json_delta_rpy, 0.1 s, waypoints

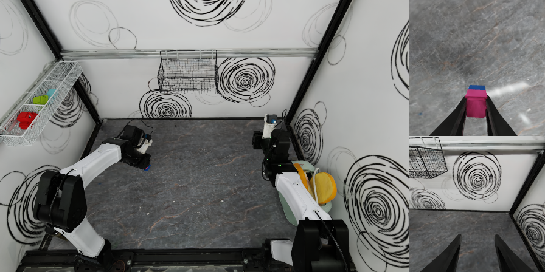R 429 -303 264, 97 0 -25, 0 -100 0, 56. L 376 208 98, 31 -12 -94, -32 -95 1, 31. Camera -119 -55 881, 64 -1 -77, -1 -100 1

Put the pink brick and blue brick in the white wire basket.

{"right": {"position": {"x": -0.1, "y": 0.1, "z": 0.2}, "rotation": {"roll": 0.3, "pitch": 0.2, "yaw": 0.3}}, "left": {"position": {"x": 20.6, "y": 49.8, "z": 80.0}, "rotation": {"roll": -3.4, "pitch": -6.1, "yaw": 3.5}, "grip": 0.00}}
